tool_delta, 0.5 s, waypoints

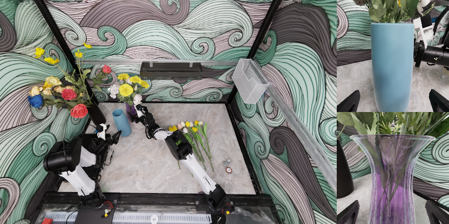R -243 755 679, -68 -8 73, 73 -1 68, 92. L -347 753 510, 46 2 89, 89 -1 -46, 94. Camera 886, 0 75 66, 100 0 0

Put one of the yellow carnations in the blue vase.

R488496536510495501501 L500500500500500500501
